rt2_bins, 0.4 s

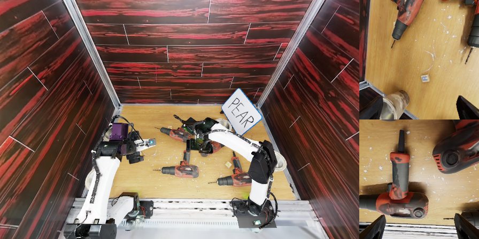R 249 -31 141, 2 7 -100, -5 -100 -7, 88. L 242 264 221, 50 -22 -83, -86 -22 -46, 92. Camera -134 62 897, 63 0 -78, 0 -100 -1

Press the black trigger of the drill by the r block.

0 130 96 146 138 110 127 0 128 128 128 128 128 128 2
